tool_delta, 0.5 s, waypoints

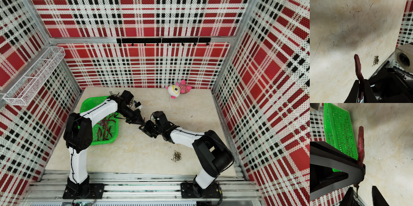R -79 766 436, -77 55 33, 54 83 -12, 26. L -80 759 477, 69 71 -15, 70 -70 -11, 6. Camera 878, 0 77 64, 100 0 0

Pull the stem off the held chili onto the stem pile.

R500493500501499499501 L500500500500500500497
